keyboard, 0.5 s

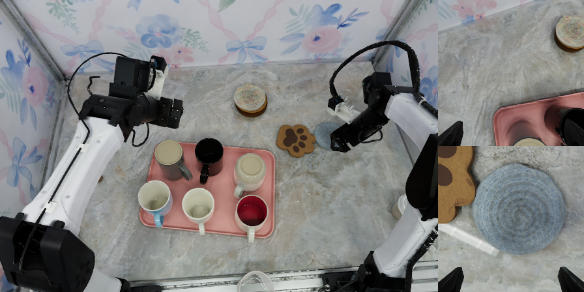R 380 777 422, -9 99 11, 83 1 55, 92. L -148 612 429, 17 78 60, 96 0 -28, 93. Camera 834, 0 89 46, 100 0 0

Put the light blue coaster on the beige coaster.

R> d1 f18
